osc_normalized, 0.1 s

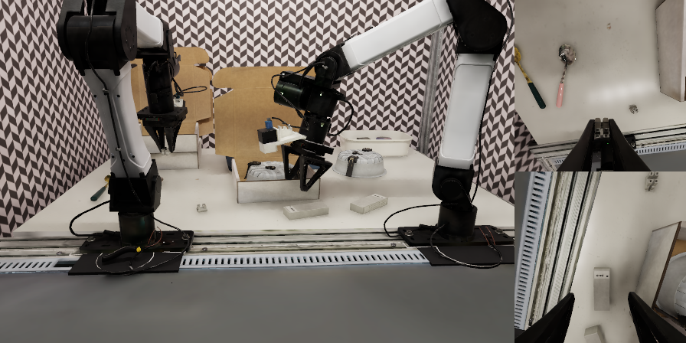R 110 -10 85, -10 29 -95, 96 29 -1, 71. L 226 286 133, 14 -2 -99, -20 -98 -1, 17. Camera -633 101 340, 95 -3 -30, -4 -100 0

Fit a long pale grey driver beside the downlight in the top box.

[0.003, 0.016, -0.078, 0.011, -0.006, 0.000, -0.63, 0.000, 0.000, 0.000, 0.000, 0.000, 0.000, 1.00]
